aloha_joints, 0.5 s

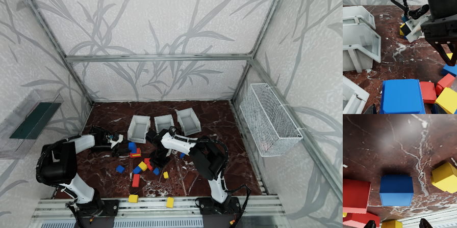R joints 49 113 81 -59 -25 84, 179 13 60, -33 24 -91, -58 -82 -1, 41. L joints 6 98 49 -38 74 88, 282 169 117, 9 -95 -28, -100 -9 0, 50. Camera -109 -68 886, 63 0 -78, -2 -100 -1
[0.101, 1.717, 0.862, -0.659, 1.287, 1.529, 0.54, 0.856, 1.978, 1.422, -1.032, -0.432, 1.474, 0.44]

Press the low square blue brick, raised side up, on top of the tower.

[0.098, 1.704, 0.848, -0.609, 1.286, 1.480, 0.09, 0.857, 1.998, 1.405, -1.001, -0.422, 1.486, 0.43]
